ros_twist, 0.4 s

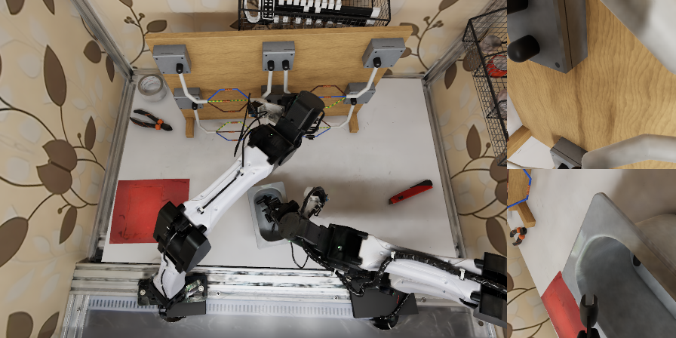R 201 -6 140, 60 45 -66, -53 -40 -75, 1. L 458 -82 258, 82 -27 -51, 52 -3 85, 10. Camera 66 55 886, 32 -1 -95, -6 -100 -1

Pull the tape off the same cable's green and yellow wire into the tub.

right_twist: {linear: {x: 0.000, y: 0.000, z: 0.001}, angular: {x: 0.00, y: 0.00, z: 0.00}}
right_gripper: {position: 0.027}
left_twist: {linear: {x: -0.001, y: 0.001, z: 0.000}, angular: {x: 0.00, y: -0.01, z: 0.02}}
left_gripper: {position: 0.046}
